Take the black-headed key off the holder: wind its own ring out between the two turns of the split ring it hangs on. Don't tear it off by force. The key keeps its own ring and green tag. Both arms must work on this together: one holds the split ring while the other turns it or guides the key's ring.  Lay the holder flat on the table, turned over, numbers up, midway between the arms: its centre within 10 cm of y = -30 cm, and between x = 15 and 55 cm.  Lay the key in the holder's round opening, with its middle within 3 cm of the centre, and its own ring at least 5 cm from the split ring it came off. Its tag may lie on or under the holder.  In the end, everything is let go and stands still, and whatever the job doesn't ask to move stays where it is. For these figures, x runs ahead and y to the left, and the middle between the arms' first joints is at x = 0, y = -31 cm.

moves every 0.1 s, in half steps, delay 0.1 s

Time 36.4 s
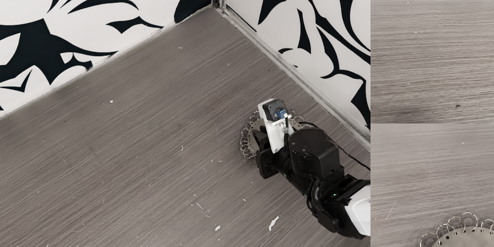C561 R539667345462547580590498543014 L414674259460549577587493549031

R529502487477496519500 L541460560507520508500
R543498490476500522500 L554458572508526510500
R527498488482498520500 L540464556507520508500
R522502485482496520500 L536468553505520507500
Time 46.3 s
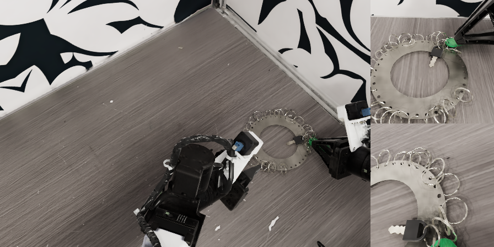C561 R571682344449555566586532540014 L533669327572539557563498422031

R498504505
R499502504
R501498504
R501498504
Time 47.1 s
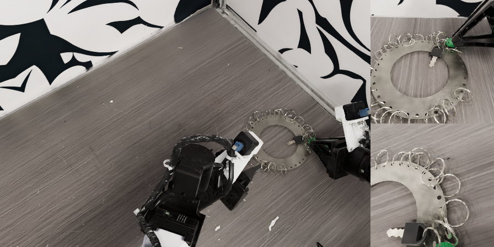C561 R570682345449555567586532540014 L533669327572539557563498422031

R500500500500500500495
R500500500500500500495
R500500500500500500493
R500500500500500500495
R500500500500500500495
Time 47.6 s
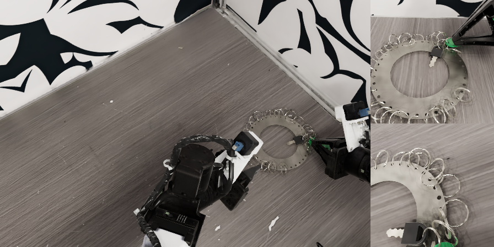C561 R570682345449555567586532540002 L533669327572539557563498422031

hold
hold
hold
R500500500500500500504
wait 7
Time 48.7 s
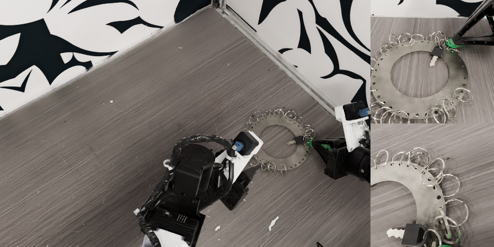C561 R570682345449555567586532540002 L532669327572539557563498422031

hold
hold
hold
hold
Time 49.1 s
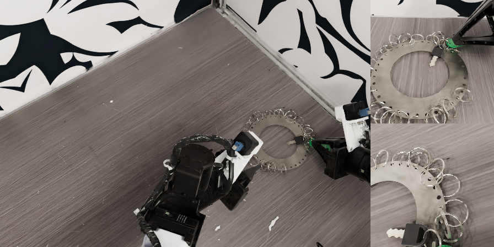C561 R570682345449555567586532540002 L532669327572539557563498422031

hold
hold
hold
hold
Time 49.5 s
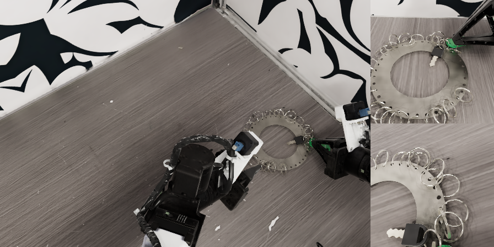C561 R570682345449555567586532540002 L532669327572539557563498422031

hold
hold
hold
hold
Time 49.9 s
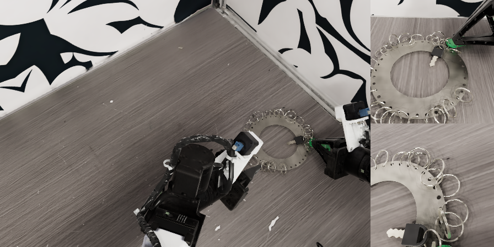C561 R570682345449555567586532540002 L532669327572539557563498422031

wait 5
R495498504500496500500 L490500502
R491496510500494500500 L479498506501498502500
R483494517500488500500 L470498507
R476494522500484500500 L463498509499496503500
R465494528500478500500 L457498511
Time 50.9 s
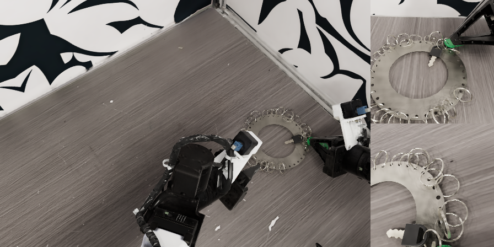C561 R568682348447555564585532543002 L530669328571540558564498423031

R458494530500472500500 L457496510497496503500
R450494531501466502500 L460492508
R445494529501464502500 L462488507499498504500
R440494522501462502500 L464484507
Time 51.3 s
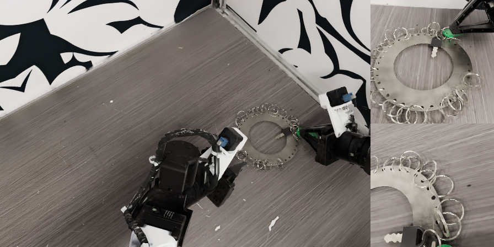C561 R562682354439556557578531554002 L524671330568543559567497425031

R436494517499460503500 L465478509503500503500
R435494515499460504500 L463474509503500503500
R435494513499460504500 L463472509503500501500
R434494507499462504500 L465468509503500501500
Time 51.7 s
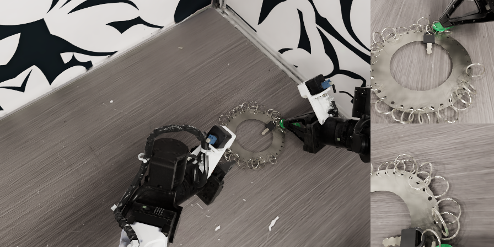C561 R554682358432556547569530565002 L519672331566545560568497427031

R439494503498464505500 L469468507
R452494496498470505500 L476468505504502501500
R460494495498474505500 L481466505
R465494492497476503500 L482466504504502501500
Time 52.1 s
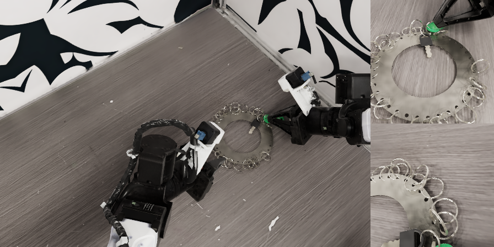C561 R546682360426556538560530574002 L515672332565546561570496428031

R466494493497478503500 L482466504
R469494492498480505500 L482466502
R473494491498482505500 L480468503
R476494492496484506500 L480468503504502501500
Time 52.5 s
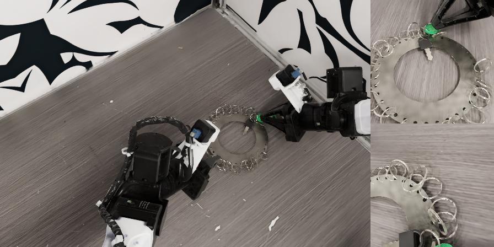C561 R543682361424556533555530578002 L512672333564547561570496429031

R474494493498484505500 L479466506
R476494492498484505500 L481466505
R481494490498486505500 L486464503506502500500
R486494490496490506500 L492468501
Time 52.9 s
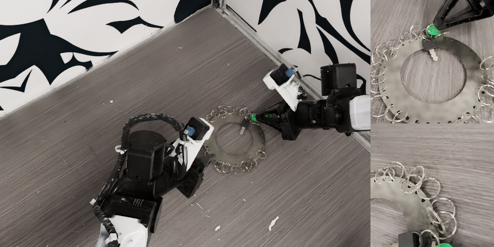C561 R540682361423556529552530580002 L509672334563547562571497430031

R490494489496492506500 L497470497504504501500
R490494491496492506500 L497470497504504501500
R490494491496492506500 L497470499504504501500
R490494491496492506500 L497468499506504500500
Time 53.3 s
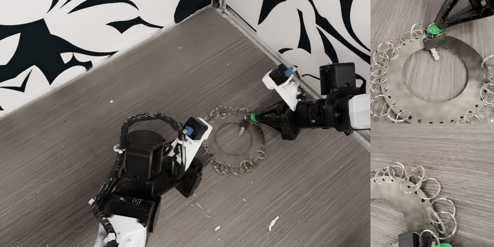C561 R540682361422556528551531581002 L509672334563548561571497430031

R492494490498494505500 L498466501506504498500
R493494494499494504500 L498466501506502498500
R497494497 L498468501506502498500
R498496501 L501472502
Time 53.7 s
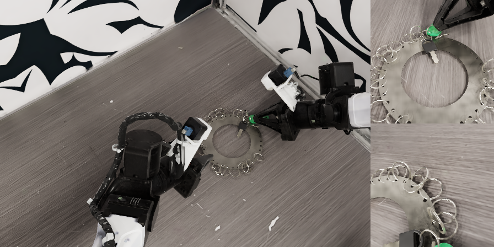C561 R539682360420555525548533581002 L509670334564547561570497429031

L501484502
hold
L500506500
L500508500
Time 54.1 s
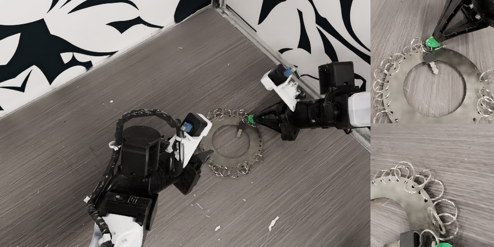C561 R539681360420554525547532582002 L509667334564545562570498429031

L500506500
L500506500
L500506500
L500506500
L500506500
L500506500
L500506500
R496500495 L495508493497496503500
R491500488 L493508486495492504500
R481500477 L488510479492488507500
R474502463499498498500 L487508475492486507500
R465500451 L489500476492486507500
R464494449499500498500 L488498474492484507500
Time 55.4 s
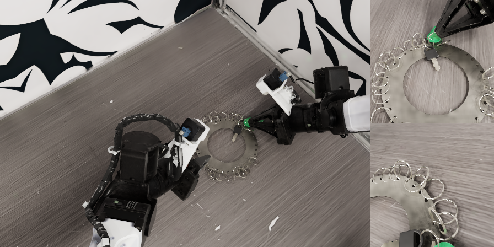C561 R535682356418553522544533584002 L507669331560549563573498432031

R463494445499502496500 L490504474490484508500
R462494448501502496500 L492510471490484508500
R463494452 L498518471488484509500
R468494460503504497500 L500522472486484507500
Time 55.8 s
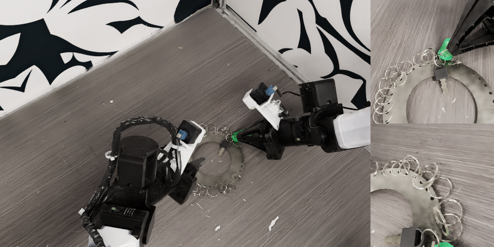C561 R526682345418554518540534585002 L504669329553553566578500437031

R480494473503506497500 L502520476488486507500
R487494481503508497500 L503520478488486507500
R490496484503508497500 L500522477488486507500
R490496484503506497500 L502522476487486505500
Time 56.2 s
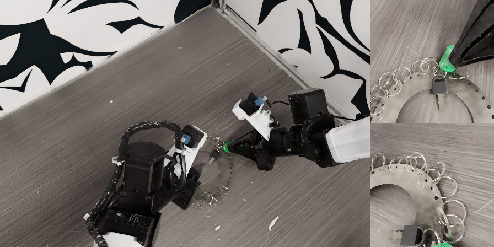C561 R523682341418554517540534585002 L504670327549556567581500441031

R491496486503506497500 L503520478487488505500
R496496489503506497500 L501516480489490504500
R498496488503508497500 L503516478489488504500
R498496488503508497500 L502518476489488504500
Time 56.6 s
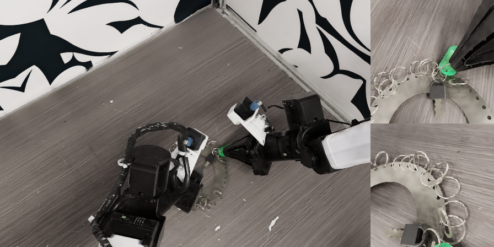C561 R521682339417554517539533586002 L504672327545558567583500444031

R495496487503506497500 L503520473488486507500
R497496491503506497500 L504520477489488506500
R501496496503506497500 L501516480491490503500
R506496498503508497500 L499514481491494503500
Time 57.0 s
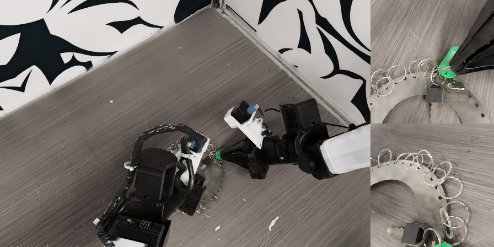C561 R519682337417554516539533586002 L505673325542561568585500448031

R506496500501508497500 L498512484492494503500
R506496500503508497500 L500510483492496503500
R506496500503506497500 L501508485494496502500
R505496502503506497500 L503506486494498502500
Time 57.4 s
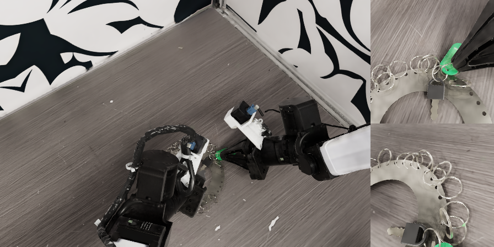C561 R520682337418555518541533585002 L505674324540562567586500449031

R503496503 L503504490
L502504495
L499504498
hold
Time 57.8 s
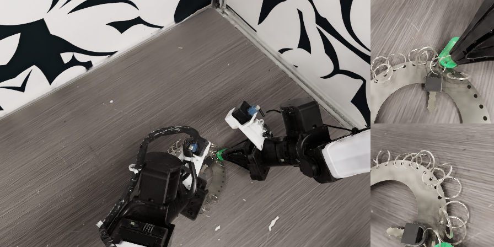C561 R520682337419555520542532585002 L505674323539563567586499450031

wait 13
L509506514499504498500
L519512529499508498500
L527516545500512500500
L533528554500514500500
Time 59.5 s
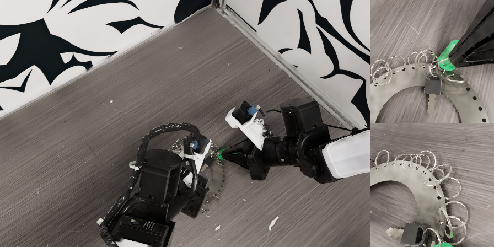C561 R520682337419555520542532585002 L507671327541561567586499448031

L530550542494516502500
L527562528492516503500
L521556516492514503500
L516552509494510502500
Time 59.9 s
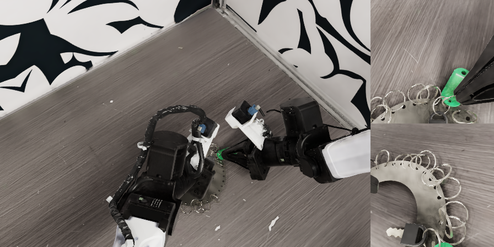C561 R520682337419555520542532585002 L510675333545562565583499444031

L514546508494508502500
L512544509496506501500
L511544507
L510548503
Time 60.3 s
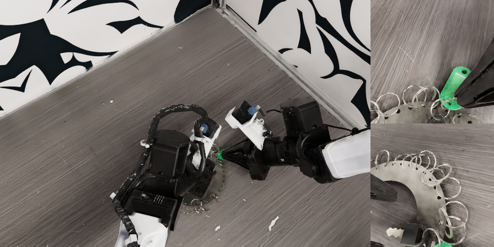C561 R520682337419555520542532585002 L510678334545563564582499443031

L510544503
L508544505
L508544505
L510538505
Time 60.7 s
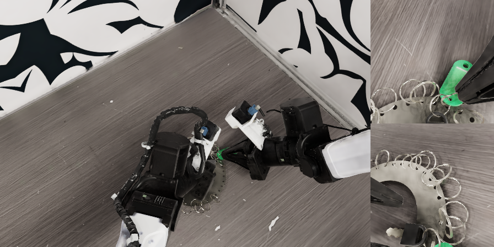C561 R520682337419555520542532585002 L510681333545564563582498443031

L509532507
L509528507
L509528507
L511528507
L508528505
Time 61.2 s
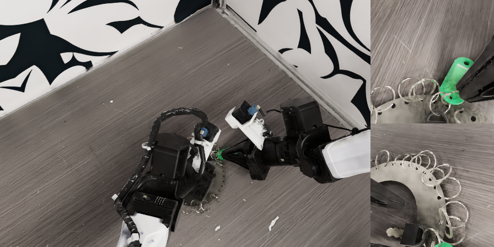C561 R520682337419555520542532585002 L511681334545563563582498443031

L508524504
L506510504
L505500502
hold
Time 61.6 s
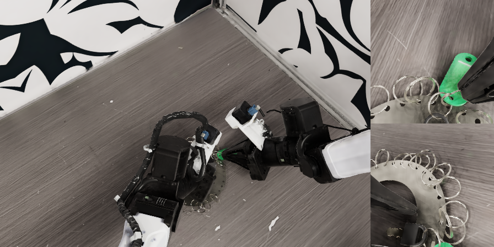C561 R520682337419555520543532585002 L511684334546563562581499442031

hold
hold
L500502500500500500491
L500502500500500500491
L500500500500500500483
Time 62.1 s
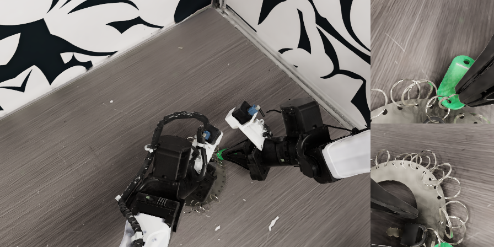C561 R520682337419555520542532585002 L512684334546563562581499441023

L498502501500500500485
L498502501500498500488
L498502501500498500488
L498502501500498500493
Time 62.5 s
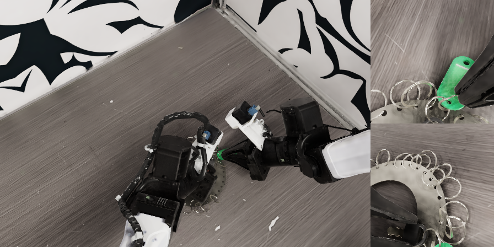C561 R520682337419555520542532585002 L512684334546563562581499441017

L497502499500500500493
L497502499500498500493
hold
hold
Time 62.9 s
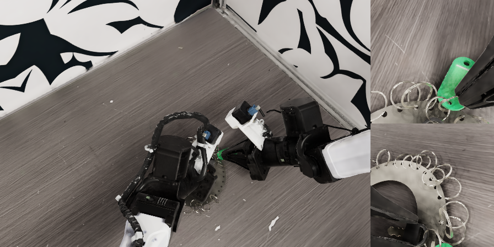C561 R520682337419555520542532585002 L512684334547562563581499441017

L497504497
L497504497
L499506496
L499504496
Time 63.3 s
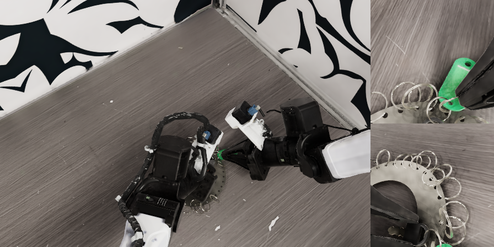C561 R520682337419555520542532585002 L512684335546562563581499441017

hold
L499502496
L499502496
L499502496
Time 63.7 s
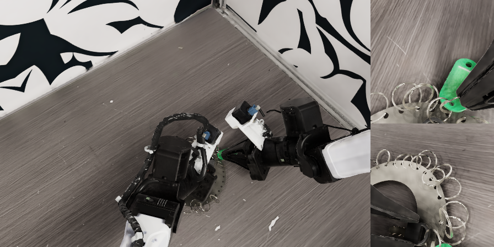C561 R520682337419555520542532585002 L512684335546562563581499441017

L499502496
L499502496
R498490501502496499500 L497490497496496501490
R497480499504492499500 L496478495496492501490
R496470499508490497500 L494466496496490501490
R492460503510488498500 L492456496498486501490
R491456503513486500500 L488448496498484501490
